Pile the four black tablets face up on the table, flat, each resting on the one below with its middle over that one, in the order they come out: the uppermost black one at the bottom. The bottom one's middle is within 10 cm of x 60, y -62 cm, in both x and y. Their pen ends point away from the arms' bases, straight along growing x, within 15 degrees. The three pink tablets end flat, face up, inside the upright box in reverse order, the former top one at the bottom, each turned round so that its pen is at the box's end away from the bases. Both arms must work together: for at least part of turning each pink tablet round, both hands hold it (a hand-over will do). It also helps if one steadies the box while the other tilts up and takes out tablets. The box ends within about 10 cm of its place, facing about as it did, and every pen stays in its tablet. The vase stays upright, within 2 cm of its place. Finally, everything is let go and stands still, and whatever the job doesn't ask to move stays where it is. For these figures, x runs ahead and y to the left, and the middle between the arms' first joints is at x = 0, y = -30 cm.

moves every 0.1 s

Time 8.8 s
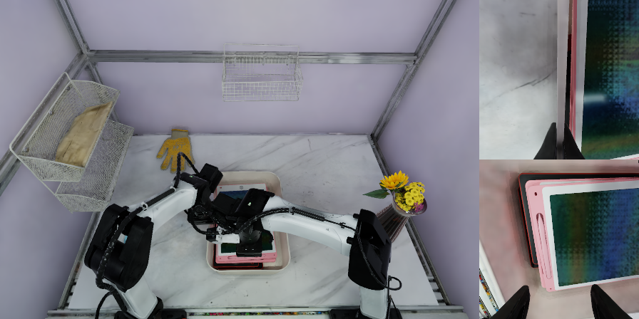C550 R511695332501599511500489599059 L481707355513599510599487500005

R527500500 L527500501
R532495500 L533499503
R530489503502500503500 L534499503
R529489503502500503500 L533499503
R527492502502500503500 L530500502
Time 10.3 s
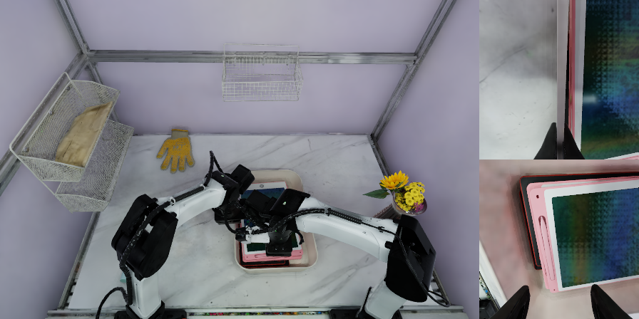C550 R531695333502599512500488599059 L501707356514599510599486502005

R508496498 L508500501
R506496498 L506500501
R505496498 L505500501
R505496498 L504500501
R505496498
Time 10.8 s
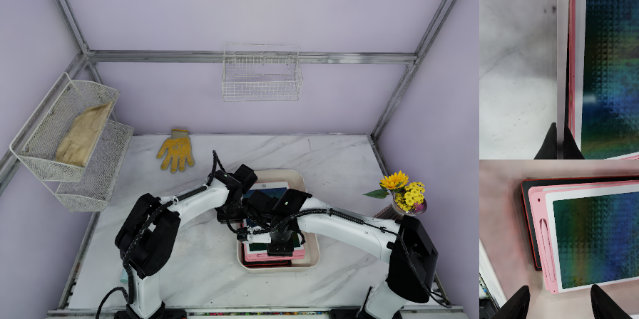C550 R531695333501599512500488599059 L503707356514598510599486502005

R505496498
R503498499
hold
hold
hold
hold
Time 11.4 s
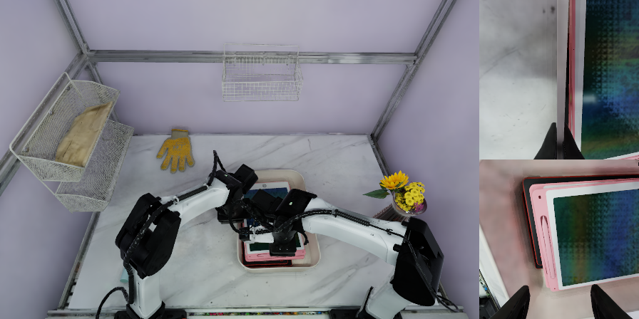C550 R532694333500599512501488599059 L503707356514598510599486502005

R492502486498499504486 L499500499500501501516
R485503473496498508486 L499500499500501501516
R481503468496498510492 L499500499499501500512
R475501463496498513488 L496497512501498500507
R473501463496500515488 L496496523503497499506
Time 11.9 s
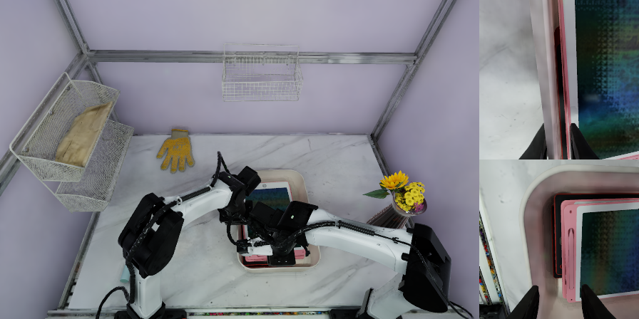C550 R529696324494599508497491600040 L505708355513599509599487497021

R474501466496501514494 L496496527504497499500
R479514477497502511500 L494498533504496500500
R483527488498502509500 L495499539505496500500
R488531495498503506500 L495498537506496500500
R487532499499502505500 L494498538506496501505
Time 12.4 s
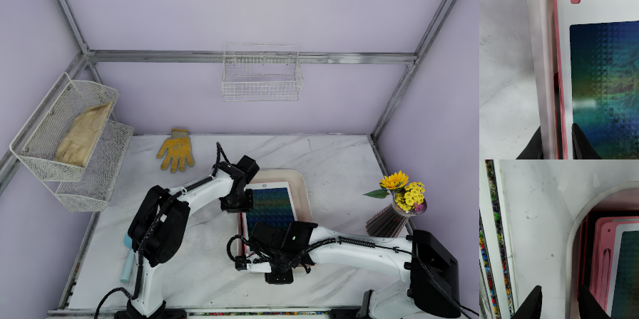C550 R525704314484599504497496600034 L505708367514598513599486499026

R485529502500502505500 L494497537507497501505
R487531503500501503500 L495497538507497501500
R491523502 L492498527505497501500
R491516503 L493498524505497501500
R492511502 L493498522504497501500
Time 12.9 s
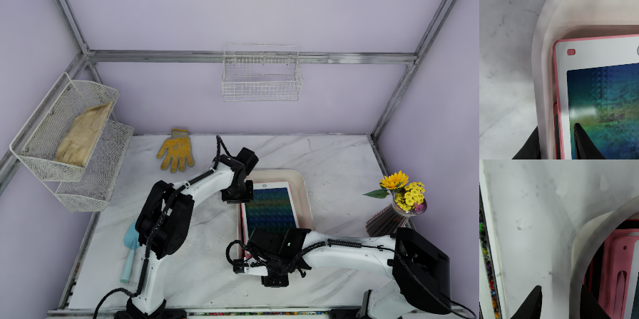C550 R523712315480598504498495600034 L506708376514597518599486499029

R494511501 L494498523504497501500
R496512500 L493498522504496500500
R497511500 L493497519504497500500
R497511500 L493497517504497500500
R498511500 L494497518504497500500
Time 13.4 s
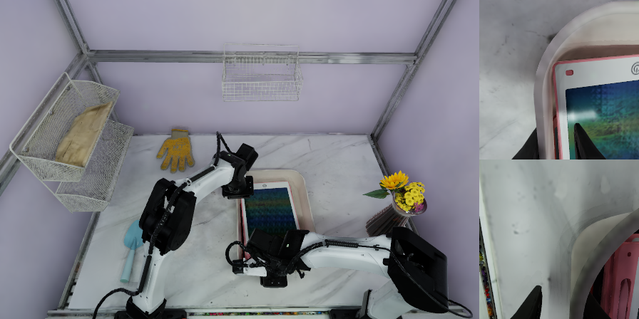C550 R522714315480598505498495600034 L506708381514597520599486499029

R498511500 L493498519504496501500
R499510500 L493498517504496501500
R498508500 L493498514503497500500
R499507500 L493497511503497500500
R499507500 L493497510503497500500
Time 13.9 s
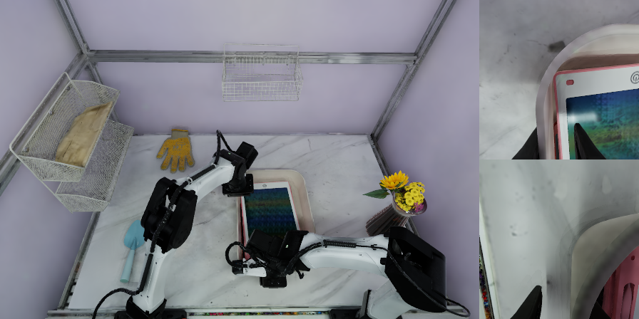C550 R522715315480598505498495600034 L506708383513597521599486499029

R499507499 L494498510502497500500
R499506499 L494497510502497500500
R499503500 L495498509502497500500
R500502499 L496499505
R500502499 L498500502
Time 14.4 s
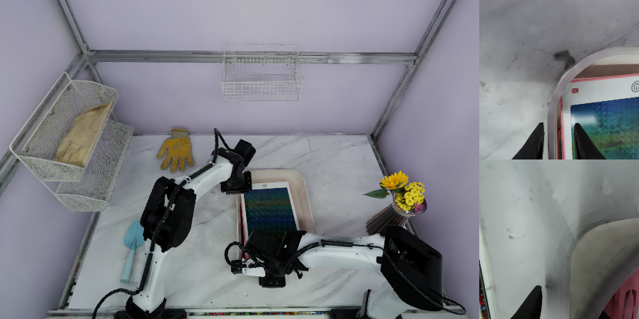C550 R522716316479598505498495600034 L504707386513596523599486501029

R500502499
R501502499
R501502499
R501501499
R501501499
R501501499
R502501498
R502501498 L500500499500500500470
R502501498 L500500499500500500470
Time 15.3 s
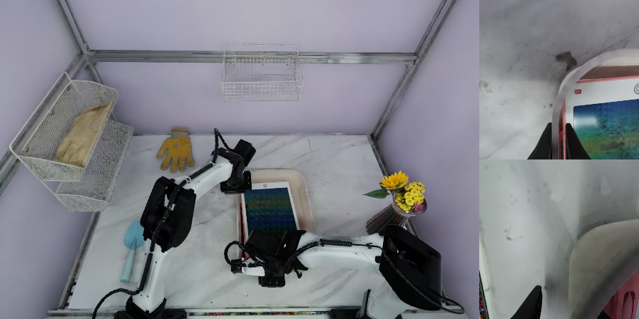C550 R521716316479598505498495600034 L504707386512596524599487501008

R502501498 L501500499500500500488
R502501498 L502500498
R502501498 L502500499
R502501498
R502501498
R502501498
R502501502500500500509
R501501506500500500509
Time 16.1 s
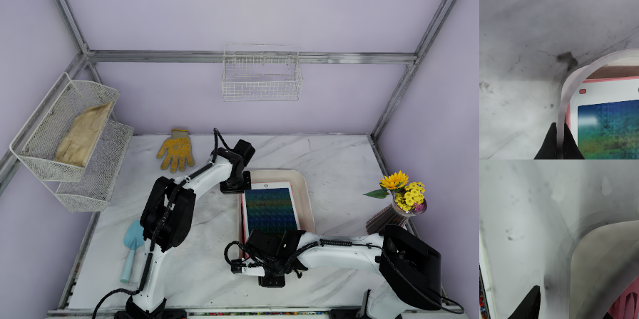C550 R521716315479598504498496600040 L504707386512596524599487501005

R501501510500500500519 L499500498
R501501515502500500515 L497500496
R500501519503500500519 L497500496
R500501520504499499512 L497500496
R499501519505499499509 L497500496
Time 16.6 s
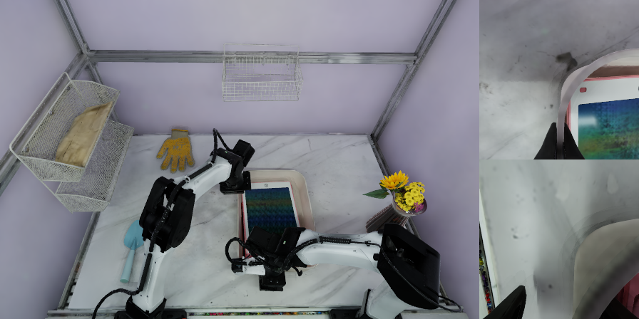C550 R522716315479598498499501600067 L504707386513596524599486501004

R500502520506499499500 L497500496
R500498514506499500484 L497500496
R500493509507500500483 L497500496
R499478506506500500479 L497500496
R500464502505499500488 L497500496
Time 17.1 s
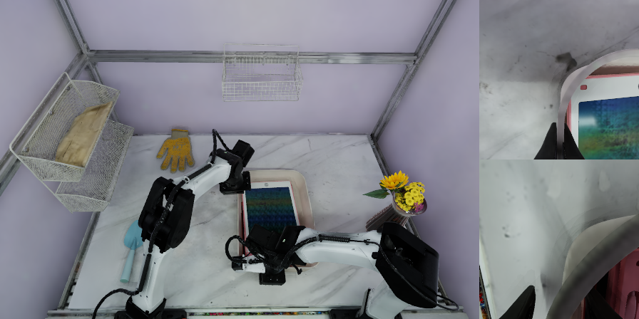C550 R523716316482598500499500600045 L504707386514596525599486501004

R499452502505499501494 L497500496
R498440509507500504500 L497500497
R502436513508500504500 L498500498
R506445513508500503500 L498500498
R518459521510500502516 L498500498
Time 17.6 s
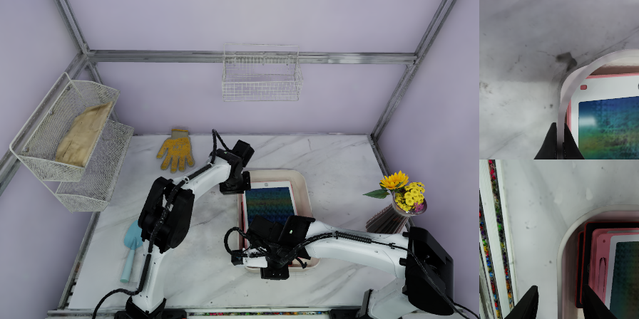C550 R522702316481598501499499600041 L504707386514596525599486501004

R528472530512500501516 L498500498
R531477536513499501509 L498500498
R533481537514497501520 L498500498
R532482537515496502520 L498500498
R530482536515495502511 L498500498
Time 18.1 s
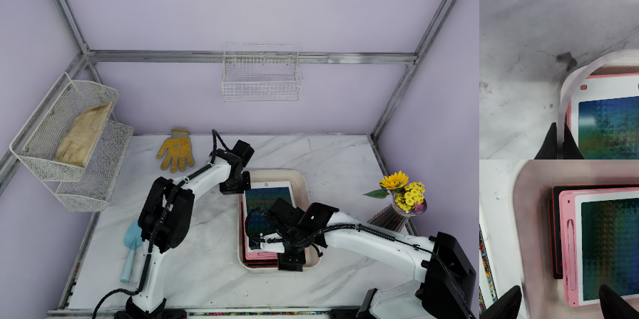C550 R536697326482598508502492600076 L504707386514596525599486501004

R529484538516495502519 L498500498
R528486540517495503519 L498500498
R524488536516495502510 L498500498
R513501528514495503500 L498500498
R503511520513494503500 L498500498
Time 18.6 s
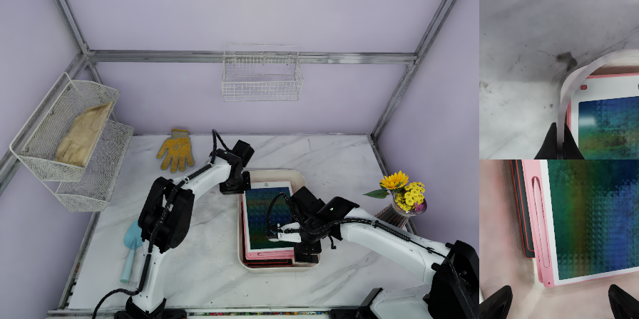C550 R547700335483597515502485599094 L504707386514596525599486502004

R498516516511495503500
R495513517511497503500
R492508520511498504500
R493507520511498504500
R494504518510498503500
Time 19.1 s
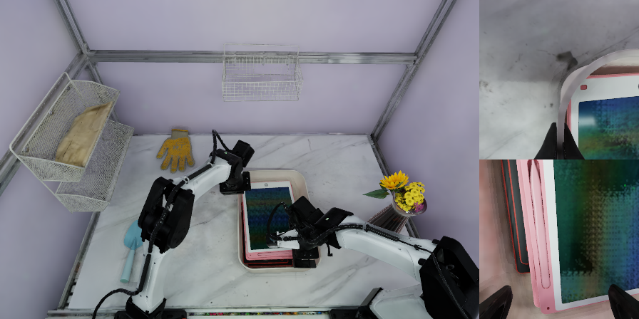C550 R546709336480596518499481598094 L504707386513596525599486502004

R497502514508499502500
R499502511506499501500
R500503509505499500500
R502505507504499499500
R502506505504499499500
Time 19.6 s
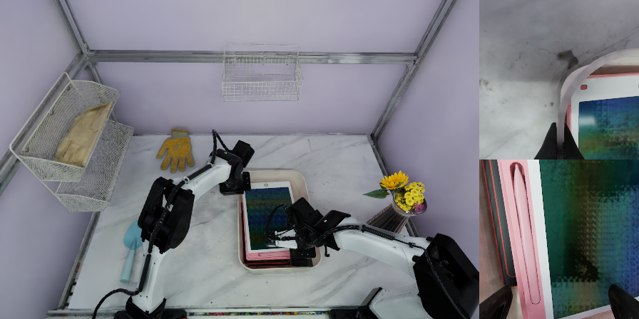C550 R545712338478595521499478598094 L503707386513596524599486502004

R504507504503499499500
R504504504503499499500
R504501503
R504498502
R504498502
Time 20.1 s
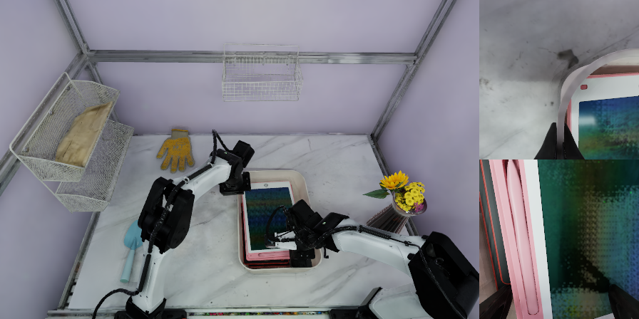C550 R545714338478595522499477597094 L503707385513596524599486502004

R504498503
R504498502
R504498502
R504498502
R504498502
R503498502
R502498502
R501498501
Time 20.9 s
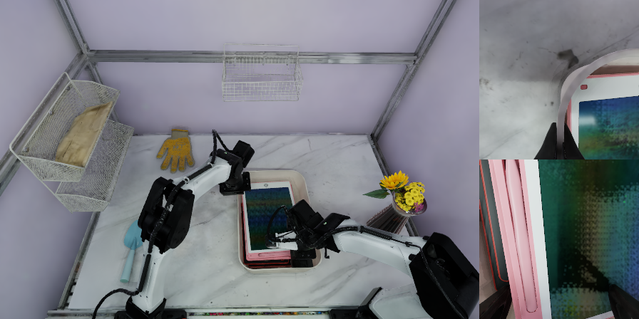C550 R546714339478595523498476597094 L503707385513596524599486502004

R500498501
R499498501
R499498501
R498498500
R498498500
R498498500
R498498500
R498498500
R496493511507501501494
R494488521514502503494
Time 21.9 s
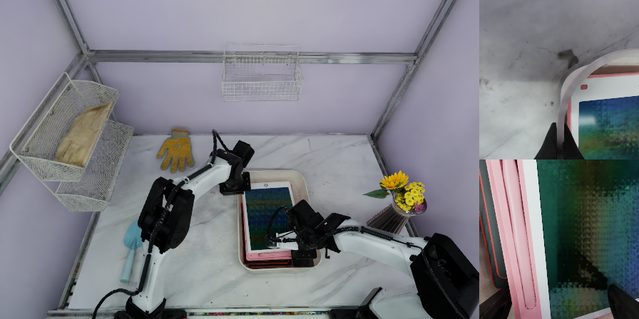C550 R547714339480595524498475597093 L503707385513596524599486502004

R493484525519503504500
R491481526522504505500
R489469526526504506500
R487457527529505507500
R487451524529505508500
